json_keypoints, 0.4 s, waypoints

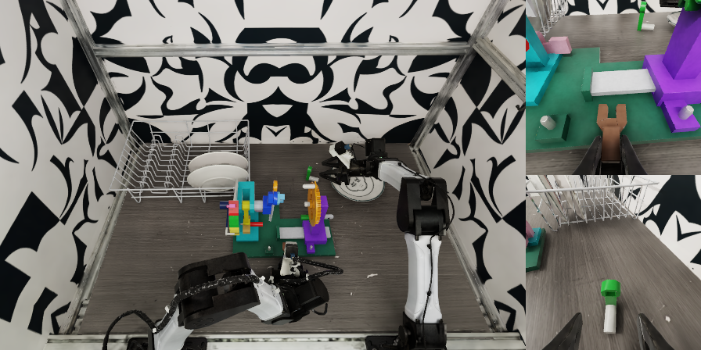R 555 -161 76, 28 89 -37, 95 -30 0, 50. L 247 -17 26, 92 -5 -38, -6 -100 -1, 15. Camera -125 73 887, 63 -2 -78, -1 -100 1
{"right": {"points": [521.8, -267.2, 120.3, 521.9, -150.2, 76.1, 588.9, -171.3, 76.3]}, "left": {"points": [136.1, -11.1, 71.7, 245.9, -34.4, 25.8, 247.9, 0.6, 26.1]}}

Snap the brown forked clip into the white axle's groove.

{"right": {"points": [521.8, -267.2, 120.3, 521.5, -150.1, 76.1, 589.2, -171.4, 76.3]}, "left": {"points": [118.5, -8.0, 133.0, 230.5, -37.5, 99.7, 231.3, -19.0, 92.1]}}
